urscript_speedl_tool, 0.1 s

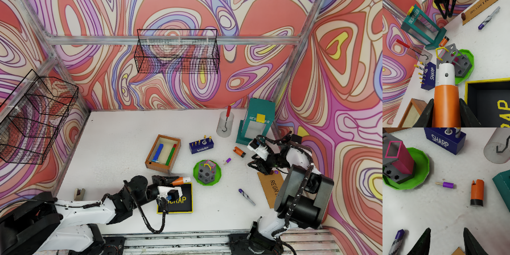R 279 766 436, -56 73 38, 58 2 82, 42. L -57 743 329, 80 31 52, 18 70 -69, 28. Camera 874, 0 77 64, 100 0 0

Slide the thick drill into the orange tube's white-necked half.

speedl(in_tool([-0.031, -0.106, -0.068, -0.11, -0.02, 0.09]), a=5) # right
rq_move(157) # right
speedl(in_tool([0.000, 0.000, 0.000, 0.00, 0.00, 0.00]), a=5) # left
rq_move(255) # left
